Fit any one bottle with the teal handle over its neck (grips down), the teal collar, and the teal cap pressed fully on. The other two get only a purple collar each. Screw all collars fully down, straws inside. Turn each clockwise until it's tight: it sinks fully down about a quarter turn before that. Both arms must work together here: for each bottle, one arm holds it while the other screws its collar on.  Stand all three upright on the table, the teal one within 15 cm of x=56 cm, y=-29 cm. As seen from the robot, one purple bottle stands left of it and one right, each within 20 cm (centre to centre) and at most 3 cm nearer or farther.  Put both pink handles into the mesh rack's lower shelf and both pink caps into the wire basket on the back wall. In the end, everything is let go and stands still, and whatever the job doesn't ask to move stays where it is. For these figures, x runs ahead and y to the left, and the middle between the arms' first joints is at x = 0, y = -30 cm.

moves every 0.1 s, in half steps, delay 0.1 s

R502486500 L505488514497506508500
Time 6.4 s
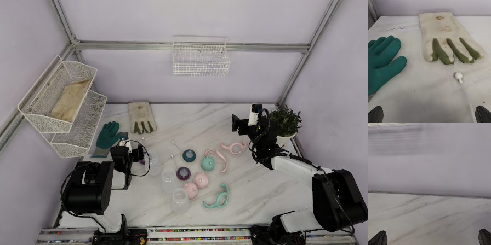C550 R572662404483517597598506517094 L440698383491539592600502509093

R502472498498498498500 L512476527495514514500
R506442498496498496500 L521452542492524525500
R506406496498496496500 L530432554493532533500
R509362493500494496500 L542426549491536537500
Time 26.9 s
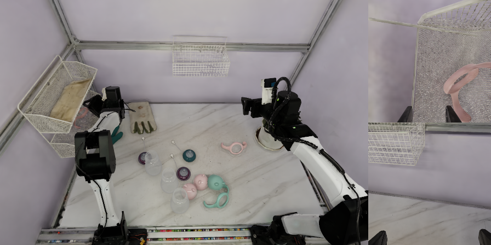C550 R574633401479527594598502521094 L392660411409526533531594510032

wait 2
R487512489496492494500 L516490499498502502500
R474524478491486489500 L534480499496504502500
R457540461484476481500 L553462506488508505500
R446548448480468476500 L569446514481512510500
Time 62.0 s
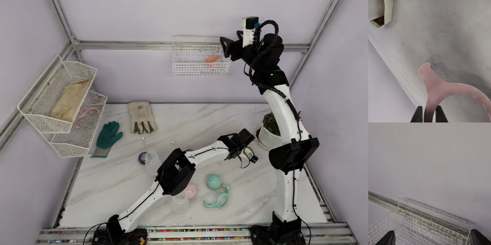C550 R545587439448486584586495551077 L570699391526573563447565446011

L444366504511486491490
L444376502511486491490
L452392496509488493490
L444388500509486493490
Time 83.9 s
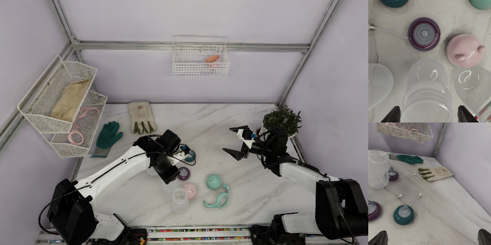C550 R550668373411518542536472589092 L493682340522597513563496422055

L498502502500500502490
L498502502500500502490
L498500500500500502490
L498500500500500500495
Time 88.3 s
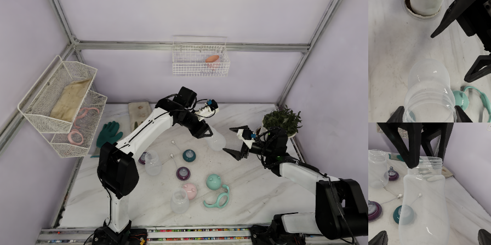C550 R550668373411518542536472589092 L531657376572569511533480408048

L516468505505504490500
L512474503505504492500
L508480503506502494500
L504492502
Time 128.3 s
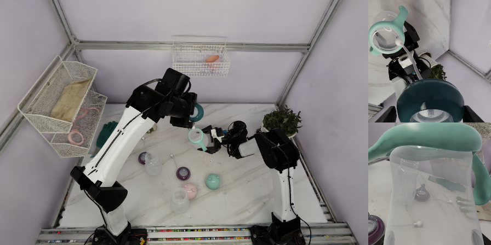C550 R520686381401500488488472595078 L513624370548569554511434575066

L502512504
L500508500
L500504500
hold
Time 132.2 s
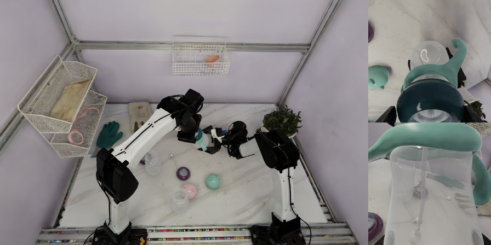C550 R521687382400501490490473596078 L516658374529589536522457588066

R498490494 L510538501492504503490
R498490494 L510538501492504503490
R496490494 L510538501501534514490
R496490494 L510538501512562523490
R498490494 L510536501519586533490
R498492494 L510536501523598536490
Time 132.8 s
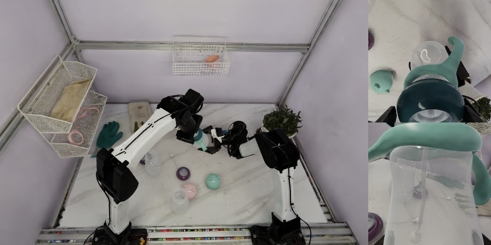C550 R521687382400501490490473596078 L515658374530589535537455581066

R498494494 L512534501525604538490
L510534501527606540490
L508534503529608540490
L506534504529608542490
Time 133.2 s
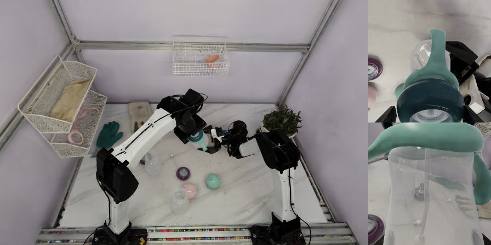C550 R520686382401500489489472595078 L516658373532589533575454548066

L504532504531610542490
L504532504532610544490
L502532506532610544490
R500504502 L502532506532610544490
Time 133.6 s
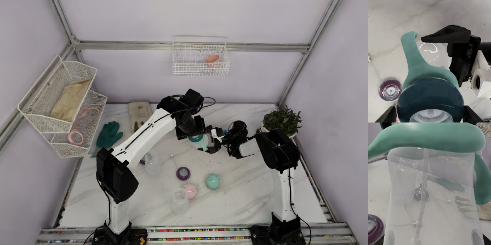C550 R520686382401500489489471595079 L517658373534589531594465498066

R500504502 L502530506532610544490
L502530506534610543490
L502530506534608543490
R502504504 L503526508533608541490
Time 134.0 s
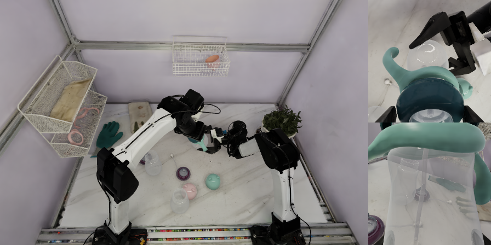C550 R520686381401500488488471595079 L517658373533590529584486447066

R502504504 L503526508533608541490
R502504504 L503526508533608541490
R502504506 L503526508533608541490
R504506506 L504522506533608539490
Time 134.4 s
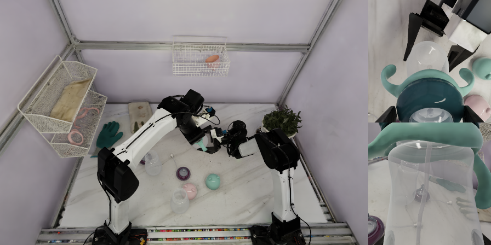C550 R520685381401500488488471595079 L516659373531591528548510413066

R504506504 L504522506533610539490
R504506504 L504524506533610539490
R502506502 L506524506533614541490
R502506502 L506526504533614541490
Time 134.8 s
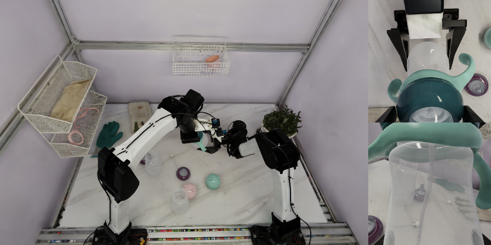C550 R520685382401500489489471595079 L516659373529591529500530405065

R502506500 L506526502533616541490
R502506496 L506528500534620543490
R502508494 L506530500534624545490
R502508494 L508532499534626545490
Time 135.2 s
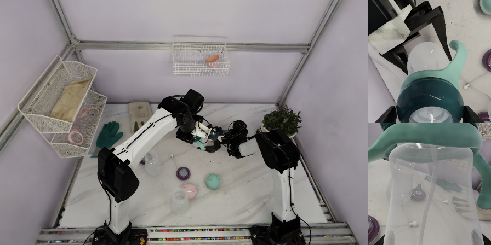C550 R520685383400500491491469595079 L516659374528591530454540421065

R501508492496496498490 L508532497525598536490
R499512484492492497490 L500500500500500500490
R496518470484484495490 L500500500500500500490
R495518468484484495490
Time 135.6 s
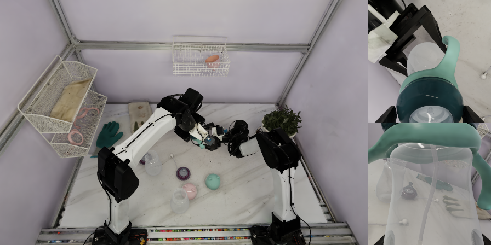C550 R521684385400499495495466594079 L516659375529590532439543434065

R497512482492492497490 L503498508506508504490
R497508488494494498490 L503496510508512503490
R499508490 L503494512510514505490
R500506494 L503494514512514505490
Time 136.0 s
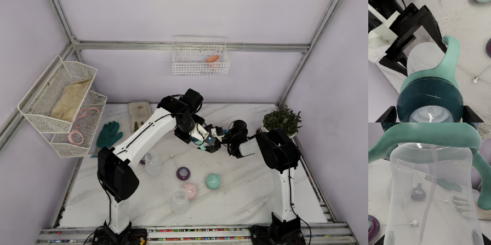C550 R520685383400500490490470595079 L516659374529591529442541429065

R500506494 L505494514512516505490
R500506494 L505494514512516505490
R500506494 L505494514519534511490
R500506494 L505496514526552518490
R500506494 L505496514530570526490
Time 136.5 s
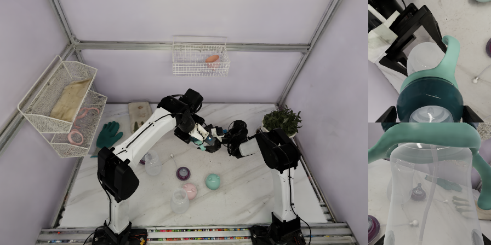C550 R520685383400500491492469595079 L516659374529591530441541430065

R499508490496496498490 L500500500500500500490
R501510484494492498490 L500500500500500500490
R501510484494490498490
R502506494 L500498506
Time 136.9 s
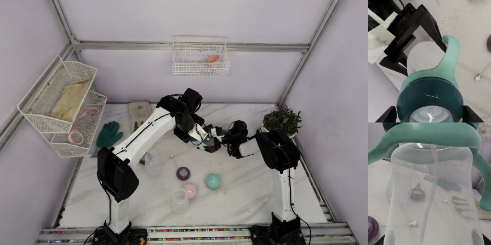C550 R520685383400500491491471595078 L516659374529591529438541433065

R502504498 L501496508506502502490
L501496508506504502490
L501496510506504502490
L501496510508504501490
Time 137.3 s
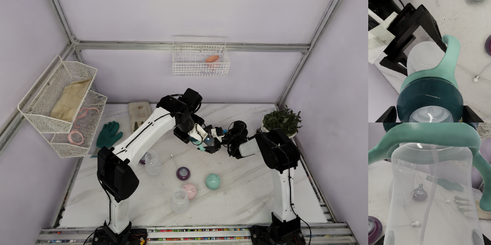C550 R520685382401500490490472595078 L516659374529591528439540432065

L503498508508504501523
L502498506508502501523
L502498506508502501521
R499490518512510503490 L494502504500490498500
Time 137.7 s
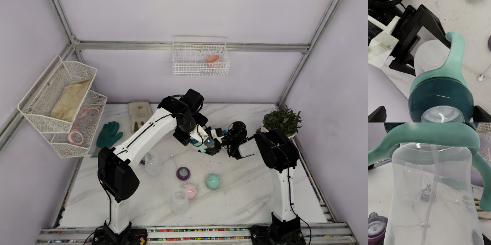C550 R520687379401500483483479596078 L517659373529591529433541438087

R498484528520516504490 L491496511500484494500
R498482530525518506490 L493496511497482492500
R498482530525520506490 L493496511497480492500
R498482530522518504490 L493494511497480492500
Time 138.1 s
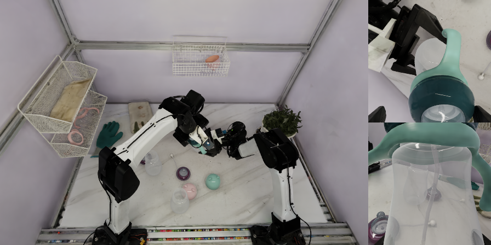C550 R521688378402501481481480596078 L517660373528591529430540441088

R498482528518518505490 L495494508497480492500
R498484526512516503490 L496494506499484492500
R500484522506514504490 L500494504499488492500
R499484518504510502490 L504492500500494494500
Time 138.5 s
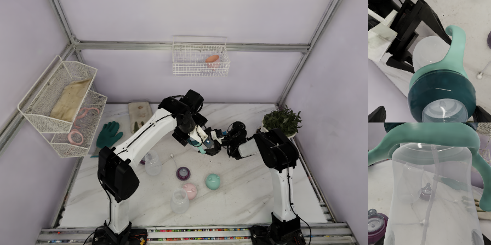C550 R520688380401501485485473595078 L516660375527591531435541436088

R501486512502508502490 L506492496498498494500
R501488508 L507494491
R501490508 L507496491
R500490506 L507496489
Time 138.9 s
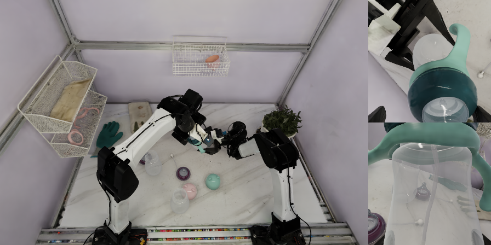C550 R520687381401500487488470595078 L515660376527591533438542434088

R500494506 L507500489
R500496504 L507502489
R500498504 L507504489
L507504489
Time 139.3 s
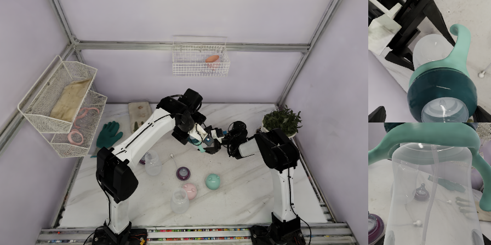C550 R520686381401500488488470595078 L515659376528590533438543434088

L505504490
L503504492
L502504494
L502504494
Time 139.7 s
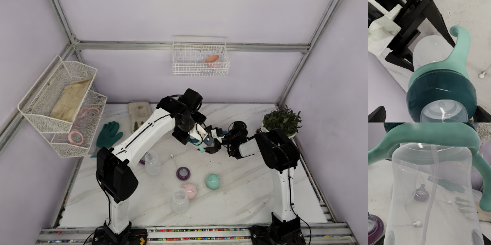C550 R520685381401500488489470595078 L516659376528590533438543434088

R500504502 L502506494
R500506502 L500506494
R500506502 L500506494
R500506502 L500506496
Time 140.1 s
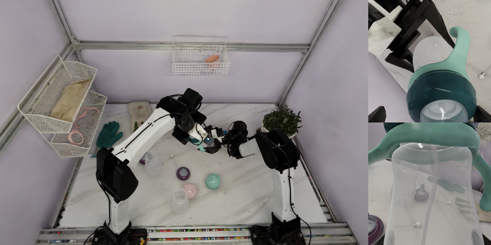C550 R520685381401500488488470595078 L516659376529590532438544434088

R500506502 L498506498
R500506502 L496506498
R500506502 L496506498
R500506502 L489484491
R500506502 L481462483
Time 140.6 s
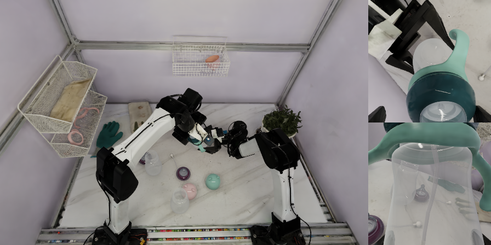C550 R520685381401500488488470595078 L516658375530590532438543434088

R500506502 L475438468498496502500
R502506502 L468430456496494504500
R504506502 L483472435486482503500
R504504502 L498512420476472502500
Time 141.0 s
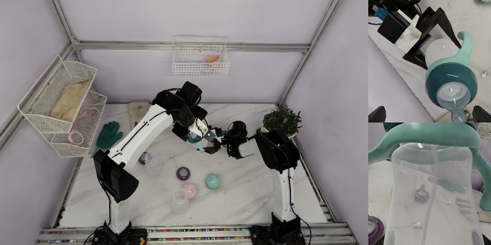C550 R520685381401500488489470595078 L517648373534588533440547435088

R504504502 L497530432478474504500
R504504522 L497540440478468502500
R501504538 L500542448482462497500
R497502542 L500536456486462495500
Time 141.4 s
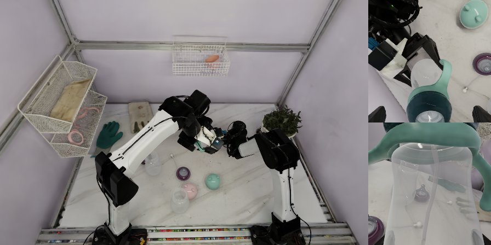C550 R519685382401500488489470595078 L521654363532592524447539425088

R500510552 L511536457487460493500
R504518554494498498490 L515538461487456489500
R504520548494498496490 L508532469489460491500
R504520528492498497490 L505536465487460489500
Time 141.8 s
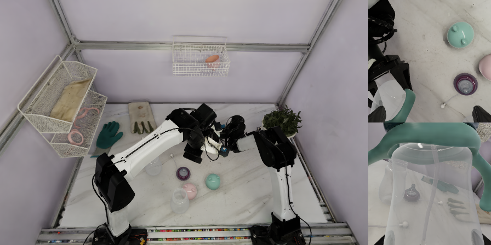C550 R518683390401499489489468594078 L526663354532593518461531413088

R505518510494498496490 L507540465487458487500
R502518504 L501534466489462489500
R502516502 L505540463487462487500
R502512502 L505544463487460485500
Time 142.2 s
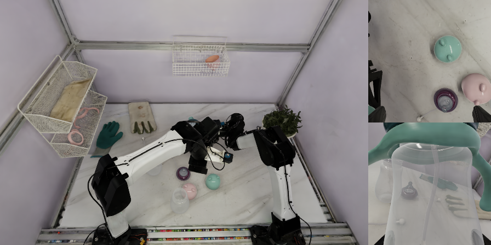C550 R519684392401500489490471595078 L529671348533593514476523406088

R502512502 L499540468489464487500
R502510502 L502546474487462487500
R502510504 L507550481487458483500
R502506502 L501542488489464487500
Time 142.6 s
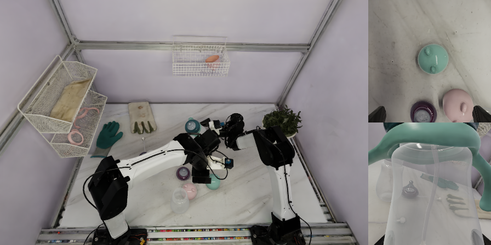C550 R519685392401501488489471595078 L530681342536593510493514401088

L504542498489466485500
L509532509493468485500
L505536512493470487500
L501536512493474491500
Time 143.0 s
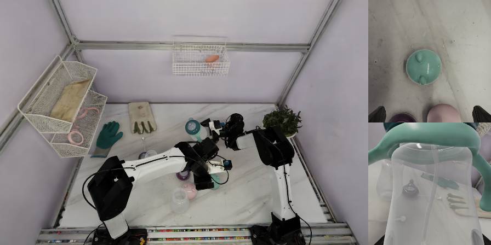C550 R519686392401501488489471595078 L533689339541591508508505400088

L497528510498480494500
L493530513498484498500
L489532513498484500500
L487534513496486500500
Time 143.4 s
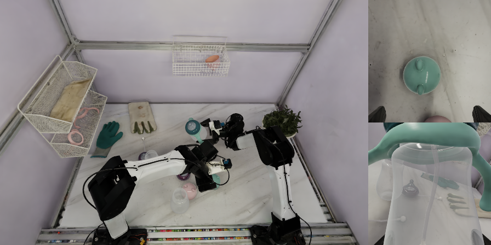C550 R519686392401501488488471595078 L535691340546588508515501401088

L485536513496486502500
L483534515496486502500
L483534517496484502500
L481532516498486502500
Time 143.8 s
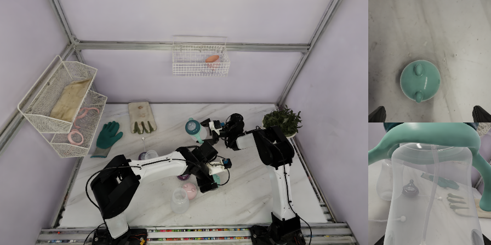C550 R519686392401501488488471595078 L536694340549587507519498402088

L479528514498488504500
L477522512500490506500
L477518512502492506500
L475518510503492508500
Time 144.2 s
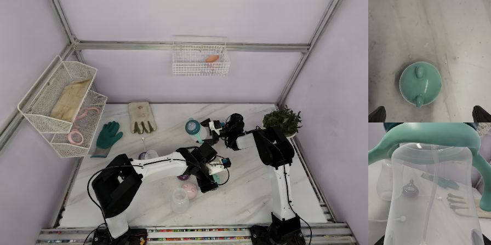C550 R519686392401501488488471595078 L537696341550586507521496402088

L475518510503492508500
L475518510501492508500
L477514510503494508500
L483508509502494506500
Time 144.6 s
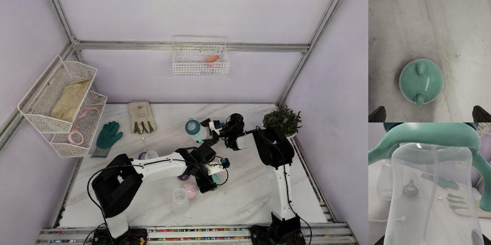C550 R519686392401501488488471595078 L535697341549587507523495403088

L490504505502498506500
L494500502
hold
hold
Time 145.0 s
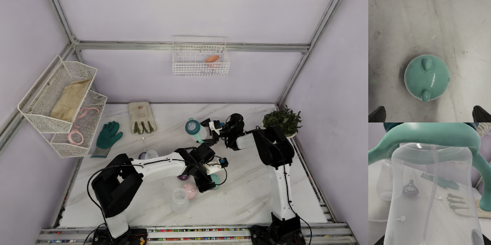C550 R519686392401501488489471595078 L534698342547588509525497403088

hold
hold
L502496500
L504496500
